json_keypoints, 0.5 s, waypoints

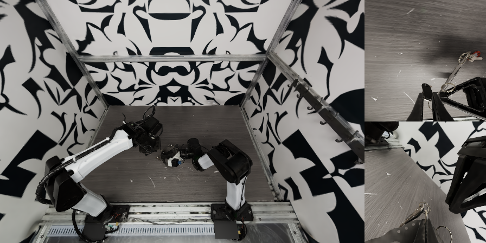R 254 42 115, -4 99 -9, 68 10 73, 2. L 276 86 153, 21 -12 -97, 8 -99 13, 13. Camera -54 -53 802, 63 -1 -78, -1 -100 1
{"right": {"points": [258.7, -77.7, 126.6, 246.3, 40.6, 107.5, 261.1, 42.7, 123.3]}, "left": {"points": [250.6, 100.3, 269.3, 277.6, 69.9, 155.2, 275.0, 102.9, 150.7]}}

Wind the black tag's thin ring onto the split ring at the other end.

{"right": {"points": [264.7, -75.4, 125.6, 255.1, 43.1, 106.6, 267.1, 44.9, 122.5]}, "left": {"points": [254.9, 97.2, 269.3, 255.1, 60.3, 153.9, 254.3, 93.8, 148.2]}}
